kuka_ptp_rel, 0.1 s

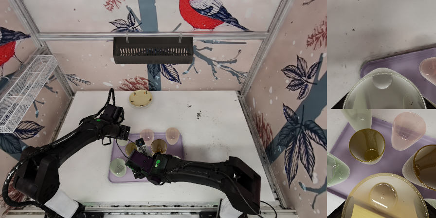R joints 69 93 64 -33 25 36, 212 26 114, 55 24 -80, 42 -91 2, 83. L joints -22 93 67 -36 -5 -11, 370 166 108, 45 -8 -89, -18 -98 0, 77. Camera -113 -54 881, 64 0 -77, 0 -100 0

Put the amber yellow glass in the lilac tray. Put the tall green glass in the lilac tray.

R: PTP_REL {A1 0.00, A2 0.47, A3 -1.02, A4 1.46, A5 0.10, A6 -0.12}
R: GRIP(44.6)
L: PTP_REL {A1 0.01, A2 0.27, A3 -0.34, A4 0.46, A5 0.00, A6 -0.07}
L: GRIP(44.6)
